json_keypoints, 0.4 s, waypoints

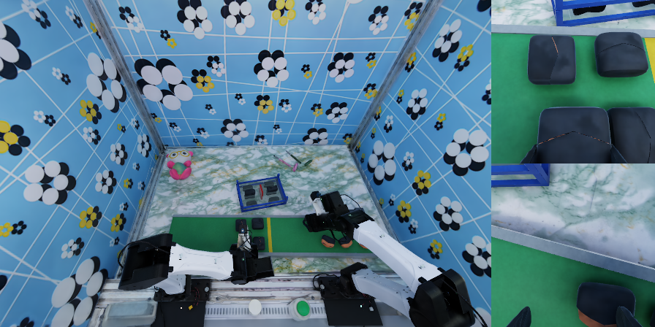R 229 -212 88, 39 22 -90, 23 -96 -13, 66. L 140 70 69, 69 -6 -72, -3 -100 6, 52. Camera -112 64 893, 63 0 -77, -1 -100 -1
{"right": {"points": [182.7, -237.9, 195.4, 219.2, -170.5, 93.6, 238.7, -253.7, 82.0]}, "left": {"points": [57.0, 77.3, 156.2, 138.6, 33.8, 71.6, 140.4, 106.0, 67.1]}}

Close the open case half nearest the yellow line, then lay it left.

{"right": {"points": [175.4, -244.2, 190.3, 225.6, -191.7, 85.6, 238.8, -276.4, 84.5]}, "left": {"points": [57.1, 87.7, 142.9, 140.0, 58.0, 56.3, 140.9, 116.2, 56.9]}}
